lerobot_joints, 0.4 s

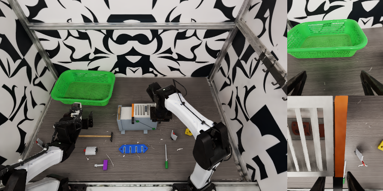R joints 29 100 90 -75 3 27, 303 -147 153, 11 0 -99, 2 -100 0, 33. L joints -12 69 20 32 -11 3, 356 259 141, 95 -1 -31, -4 -99 -10, 90. Camera -108 -57 884, 62 -1 -79, -1 -100 1
{"right_j1.pos": 28.8, "right_j2.pos": 100.0, "right_j3.pos": 90.4, "right_j4.pos": -74.7, "right_j5.pos": 3.1, "right_j6.pos": 27.5, "right_grip.pos": 37, "left_j1.pos": -12.1, "left_j2.pos": 68.6, "left_j3.pos": 19.7, "left_j4.pos": 32.5, "left_j5.pos": -11.2, "left_j6.pos": 2.9, "left_grip.pos": 100}

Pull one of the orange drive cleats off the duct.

{"right_j1.pos": 28.7, "right_j2.pos": 99.8, "right_j3.pos": 90.2, "right_j4.pos": -74.7, "right_j5.pos": 3.1, "right_j6.pos": 27.2, "right_grip.pos": 31, "left_j1.pos": -12.1, "left_j2.pos": 68.6, "left_j3.pos": 19.7, "left_j4.pos": 32.5, "left_j5.pos": -11.2, "left_j6.pos": 2.9, "left_grip.pos": 100}
